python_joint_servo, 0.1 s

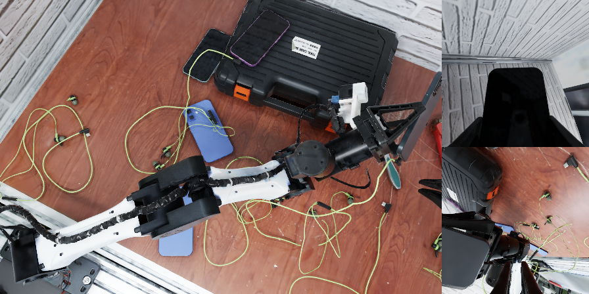R joints -11 111 108 -84 -40 45, 393 -270 209, 16 62 -77, -78 -40 -48, 14. L joints -47 161 124 68 -4 -98, 491 -208 232, 64 -59 50, -23 48 85, 72. Camera 149 1 758, 28 12 -95, 42 -91 1
right.servo_j([-0.191, 1.943, 1.892, -1.468, -0.698, 0.791])
right.gripper.move(0.014)
left.servo_j([-0.818, 2.802, 2.157, 1.179, -0.065, -1.719])
left.gripper.move(0.072)

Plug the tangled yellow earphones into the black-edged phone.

right.servo_j([-0.101, 1.975, 1.791, -1.353, -0.356, 0.495])
right.gripper.move(0.021)
left.servo_j([-0.718, 2.451, 1.905, 0.883, 0.078, -1.501])
left.gripper.move(0.031)
